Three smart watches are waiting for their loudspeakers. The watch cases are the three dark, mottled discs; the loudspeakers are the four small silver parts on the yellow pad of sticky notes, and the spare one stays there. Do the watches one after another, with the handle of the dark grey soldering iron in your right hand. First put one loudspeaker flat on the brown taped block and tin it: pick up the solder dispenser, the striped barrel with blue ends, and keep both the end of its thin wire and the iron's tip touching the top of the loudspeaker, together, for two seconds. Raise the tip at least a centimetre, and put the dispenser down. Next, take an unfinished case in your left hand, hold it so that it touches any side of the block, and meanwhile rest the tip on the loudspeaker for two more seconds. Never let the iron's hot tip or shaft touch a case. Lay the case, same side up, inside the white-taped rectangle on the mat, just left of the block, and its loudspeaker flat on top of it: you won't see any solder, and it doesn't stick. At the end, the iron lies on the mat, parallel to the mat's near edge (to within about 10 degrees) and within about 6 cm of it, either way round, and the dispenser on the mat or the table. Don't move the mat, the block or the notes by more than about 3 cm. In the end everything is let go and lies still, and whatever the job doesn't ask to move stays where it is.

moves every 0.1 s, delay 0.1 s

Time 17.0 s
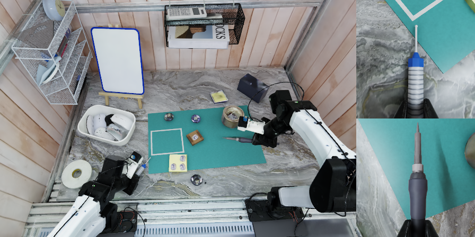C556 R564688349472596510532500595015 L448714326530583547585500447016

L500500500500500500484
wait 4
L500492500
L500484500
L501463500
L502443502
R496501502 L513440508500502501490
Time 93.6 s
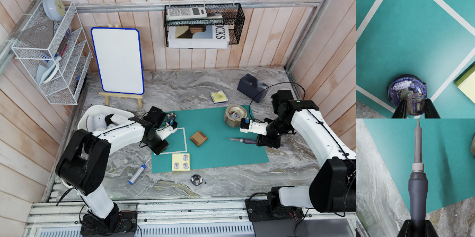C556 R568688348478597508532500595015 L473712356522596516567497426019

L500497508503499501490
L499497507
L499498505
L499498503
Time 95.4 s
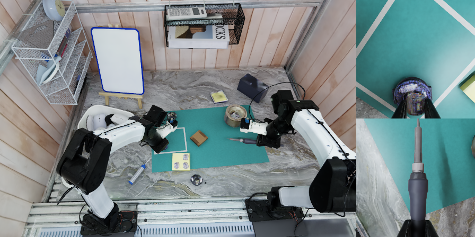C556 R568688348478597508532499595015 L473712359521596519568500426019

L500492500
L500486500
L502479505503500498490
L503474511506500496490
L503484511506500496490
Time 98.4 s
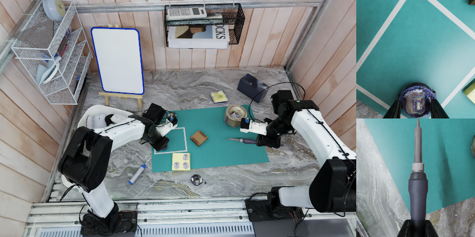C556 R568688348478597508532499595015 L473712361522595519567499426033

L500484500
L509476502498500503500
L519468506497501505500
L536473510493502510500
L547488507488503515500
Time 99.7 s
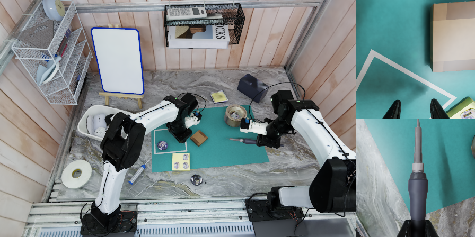C556 R568688348478597508532499595015 L494711366507600502562497422033

L499510499501499503500
L499509498500499503500
L499507498500499504500
L498507498500499504500
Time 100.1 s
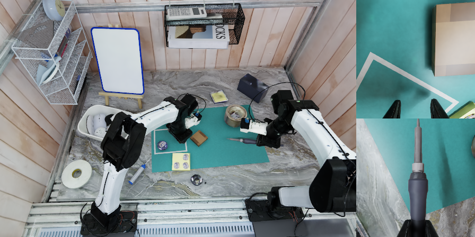C556 R568688348478597508532499595015 L494713366507600503562498422033

L498506497500499504500
L498505497500499503500
L498505497500500503500
L498505497499500503500
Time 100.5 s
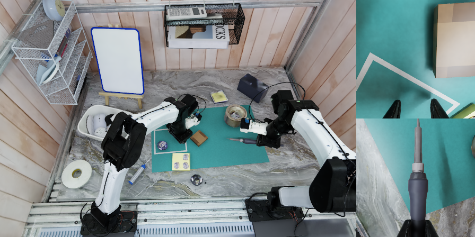C556 R568688348478597508532499595015 L494713366507600503563498422033

L498504498
L498502499
hold
L500497500
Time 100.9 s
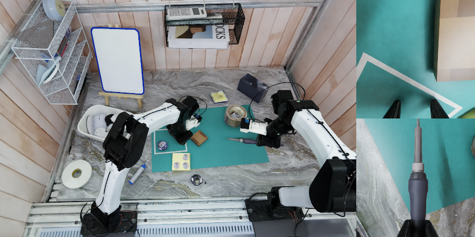C556 R568688348478597508532499595015 L493715366504600503563499422033

L500497500
L501497501
L501497501
L501497501
L501498501
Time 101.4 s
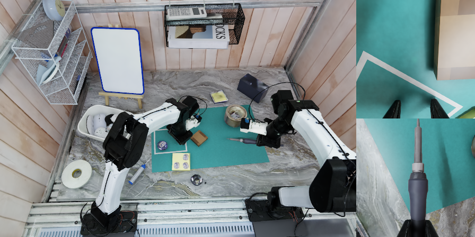C556 R568688348478597508532499595015 L493715366504600502563499422033

L501498501
L501498501
L501500501
L501502500
L500504500
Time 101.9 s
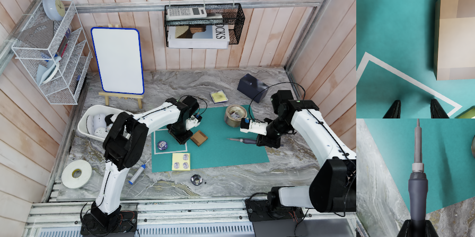C556 R568688348478597508532499595015 L493715366504600503563499422033

L499506500
L498506500
L497506499
L496506499
L494506498
L493507497
L492506496
L492503497
L491503496
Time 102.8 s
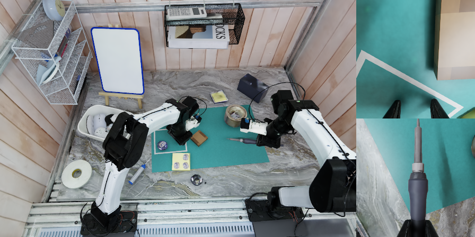C556 R568688348478597508532499595015 L493715365504600502563499422033

L489503494
L488503494
L487504494
L486503494
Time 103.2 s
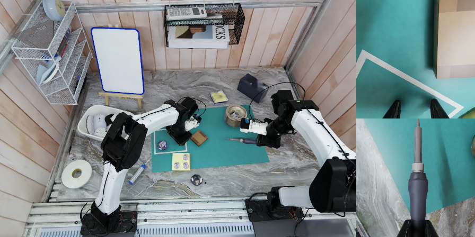C556 R568688348478597508532499595015 L493715365505600504562500422033

L486503494
L487503494
L488503494
L488503494
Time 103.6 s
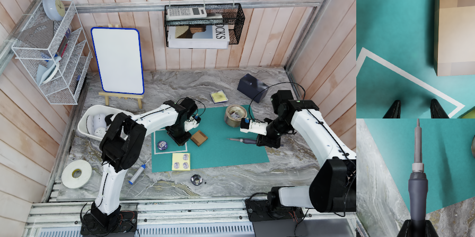C556 R568688348478597508532499595015 L492715365506600505562500422033

L490503495
L493503497
L496503497
L497503497
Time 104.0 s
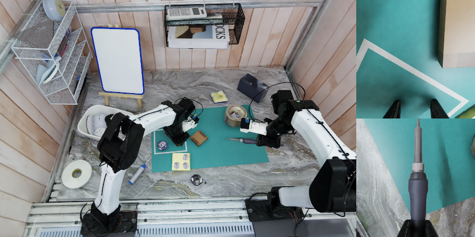C556 R568688348478597508532499595015 L490715365506600504562500422033

L497503497
L497503497
L497503497
L498503497
L498503497
L498503498
L498503498
L498503498
L498503498
L498503498
L498503498
L498503498
L498503498
L498505498
L498507498
L499508498
L499510498
L498510498
L497510497
L496510497
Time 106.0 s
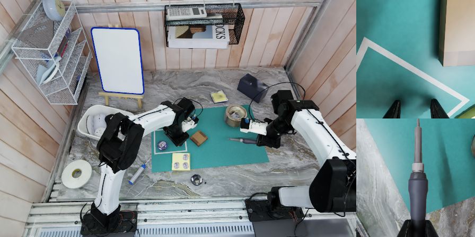C556 R568688348478597508532499595015 L490715364506600504562500422033

L495510496
L493510495
L491510494
L489510493498499502500
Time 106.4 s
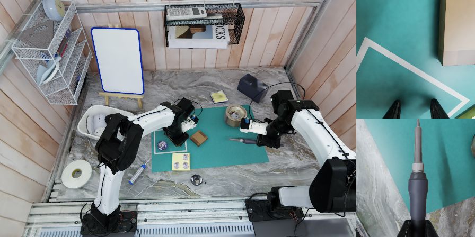C556 R568688348478597508532499595015 L490715364507600506562500422033

L488510493497499503500
L488510493497500503500
L489510493497500503500
L489510493497500503500
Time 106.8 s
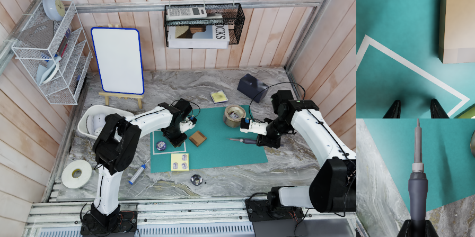C556 R568688348478597508532499595015 L488715364508600506563500422033

L489510493497500503500
L491510494497500503500
L492510494497500503500
L493510494497500504500
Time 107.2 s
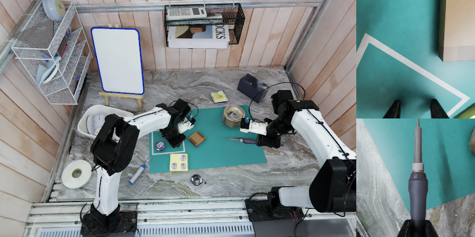C556 R568688348478597508532499595015 L487715363508599506563500422033

L493510495497500504500
L493510495497500504500
L493510495497500504500
L493510495497500504500
L493510495497500503500
L493510495497500504500
L493510495497500504500
L493510495497500504500
L493510495497500504500
L493510495497500504500
L493510494497500503500
L493510493497500503500
L492510493497501503500
L491510492497501503500
L491510492497501503500
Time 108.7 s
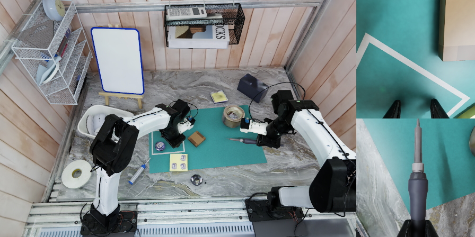C556 R568688348478597508532499595015 L487715363508599507563500422033

L492509492497501504500
L493503493496501504500
L493497493496500504500
L493481493496500504500
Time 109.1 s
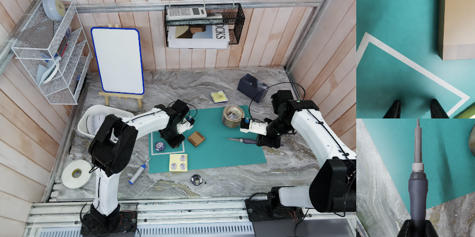C556 R568688348478597508532499595015 L486715363508599507563500422033

L495464494497500503500
L502453497501497500500
L513444503507493495500
L522450500512483491500
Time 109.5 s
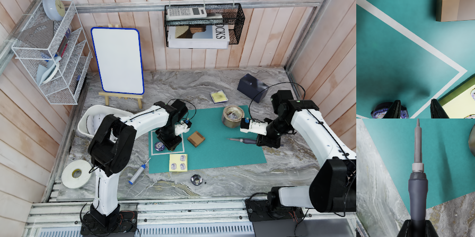C556 R568688348478597508532499595015 L481712357501600496564497423033

L529459495516475489500
L536470487518466488500
L540478483520460487500
L541480491522459486500
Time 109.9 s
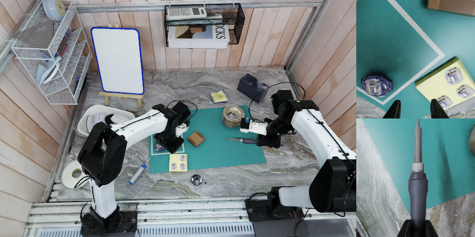C556 R568688348478597508532499595015 L483705349501600502580500440033

L541479498523460486500
L537483507522466486500
L533489511520472487500
L527492515516481488500
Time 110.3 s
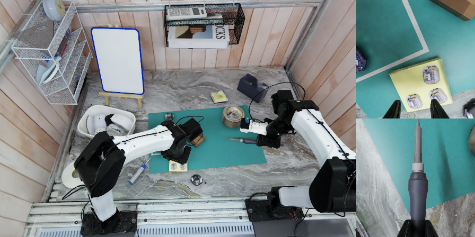C556 R568688348478597508532499595015 L489707341499599515595506468033

L525491518514488488500
L524488519512494489500
L523486517511497490500
L523484516510499491500
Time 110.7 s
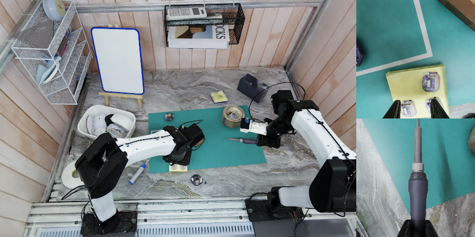C556 R568688348478597508532499595015 L490709341499598520598505481033

L522484515510499491500
L521484514509500492500
L521485514509500492500
L519485512508501493500
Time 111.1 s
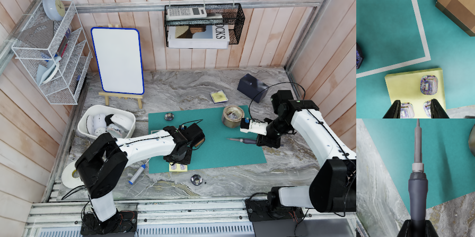C556 R568688348478597508532499595015 L491709342500598522598504482033

L517486510507501493500
L513487508505500495500
L508489506503500496500
L504493503
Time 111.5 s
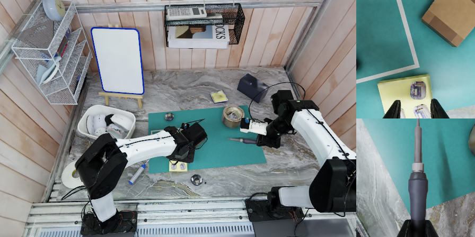C556 R568688348478597508532499595015 L495707345504596527598501482033

L500497500
hold
L498502499
L498502499
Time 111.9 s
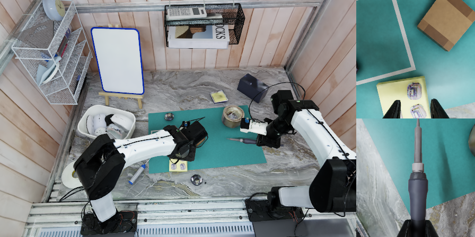C556 R568688348478597508532499595015 L496705346506596529598499482033

L498502499
L498502499
L498502499
L499502498
L499502498
L499502498
L498507498
L498513498500502501500
L498518498
L498520499
L500518501
L501517501
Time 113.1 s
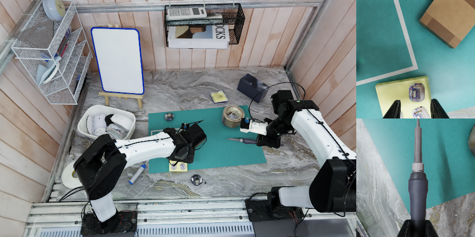C556 R568688348478597508532499595015 L495708345506596528598499481033

L501516501
L501516500
L500515499
L499514499
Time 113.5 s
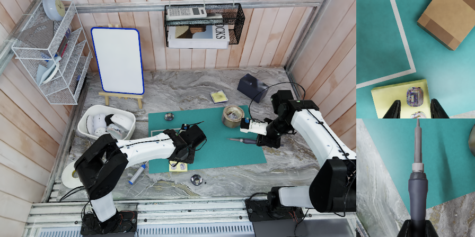C556 R568688348478597508532499595015 L496709345508595530598498480033

L498513499
L498512499498501502500
L498512498498501502500
L498512498498501502500
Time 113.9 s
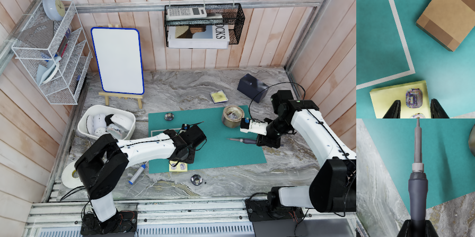C556 R568688348478597508532499595015 L496710346508595530598498480033

L498511497498501502500
L499506498
L501502499
hold
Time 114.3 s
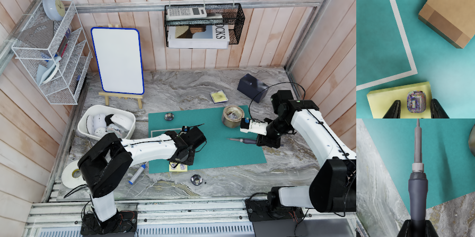C556 R568688348478597508532499595015 L495713345506596528598500480033

hold
hold
hold
L500500500500500500477
L500500500500500500477
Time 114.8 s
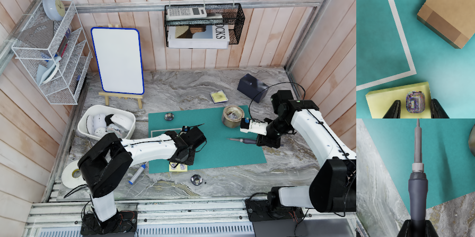C556 R568688348478597508532499595015 L495712345506596528598500479028

L500500500500500500487
L500500500500500500492
L500500500500500500492
L500500500500500500492
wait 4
L500493500
L500487500
L500472501500501500490
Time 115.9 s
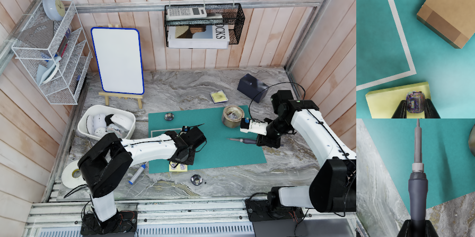C556 R568688348478597508532499595015 L495713345506596528598500479019

L502458503501502500490
L510456513502510499490
L515460521504516498490
L522473534505527498490
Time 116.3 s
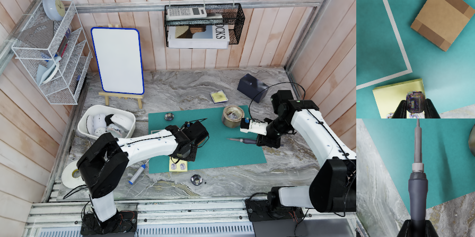C556 R568688348478597508532499595015 L498705347508596528597500474019

L527485545505535499490
L531494547505539500490
L533498545505539499490
L528501533504534498490
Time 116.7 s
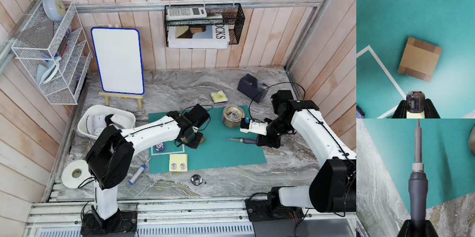C556 R568688348478597508532499595015 L505702360517595528585500448019

L524504525502528498490
L515509514500519500490
L510513507499512501490
L505511502498506501490
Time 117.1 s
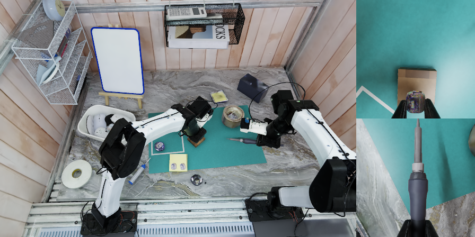C556 R568688348478597508532499595015 L510706367522595523570501428019

L503508501498503500490
L503504502
L503502503499501499490
L503502503
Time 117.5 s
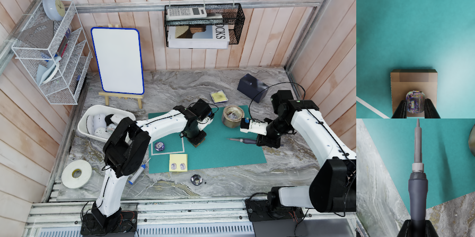C556 R568688348478597508532499595015 L510710366520596520567501426019

L503502503
L503499504
L503498504
L503498504
L503498504
L503498504
L503498504
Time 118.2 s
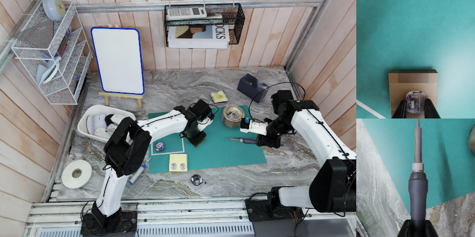C556 R568688348478597508532499595015 L510711366520596519566501425019

L503498504
L502499503
L501499502
L501499501
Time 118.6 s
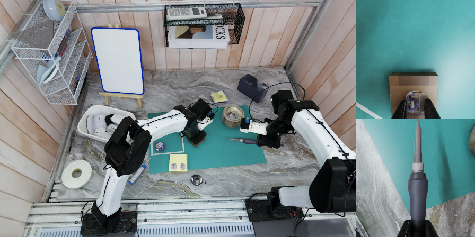C556 R568688348478597508532499595015 L511711367521596519566500425019

hold
hold
hold
L501498499500500500516
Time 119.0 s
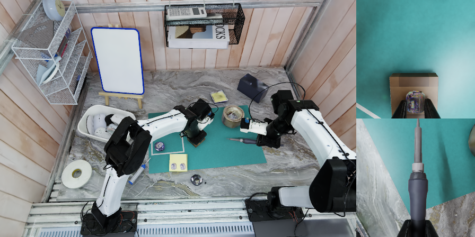C556 R568688348478597508532499595015 L511711367521596519566500425019

L501498499500500500516
L501498499500500501512
L501498498
L500492497
